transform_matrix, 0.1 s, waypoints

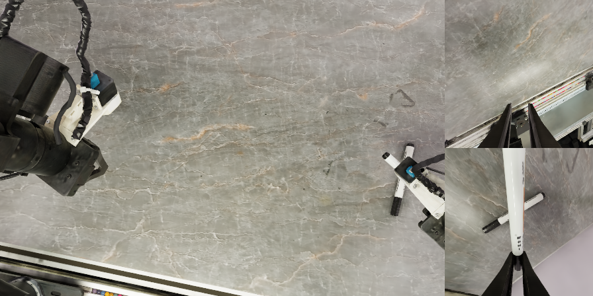R 301 -354 75, 26 -11 -96, 82 -51 28, 13. L 249 195 180, 1 -27 -96, -36 -90 25, 24. Camera 233 9 748, 13 2 -99, 20 -98 1
right matrix: 0.516 0.816 0.260 0.301 0.855 -0.507 -0.105 -0.354 0.046 0.277 -0.960 0.075; gripper: 0.013
left matrix: 0.932 -0.362 0.010 0.249 -0.347 -0.898 -0.270 0.195 0.107 0.248 -0.963 0.180; gripper: 0.024

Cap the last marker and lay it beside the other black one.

right matrix: 0.889 0.405 0.211 0.287 0.425 -0.904 -0.053 -0.337 0.169 0.137 -0.976 0.063; gripper: 0.000
left matrix: 0.907 -0.312 0.282 0.288 -0.263 -0.944 -0.200 0.204 0.328 0.108 -0.938 0.200
